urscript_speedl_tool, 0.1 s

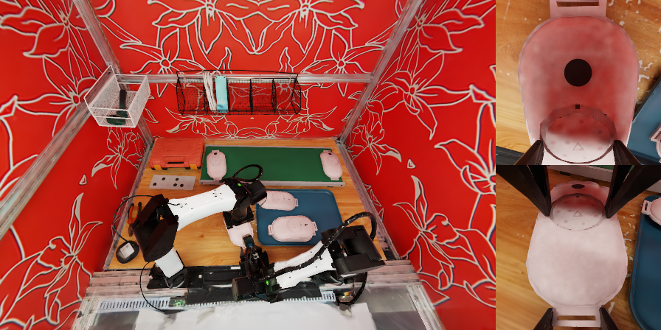R 14 800 237, -32 50 80, 92 -2 38, 37. L -23 764 326, -4 100 7, 93 1 37, 58. Camera 856, 2 78 63, 100 -2 0

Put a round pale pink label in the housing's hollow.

speedl(in_tool([0.000, 0.000, 0.000, 0.00, 0.00, 0.00]), a=5) # right
rq_move(187) # right
speedl(in_tool([0.017, -0.005, -0.022, 0.00, 0.00, 0.00]), a=5) # left
rq_move(74) # left
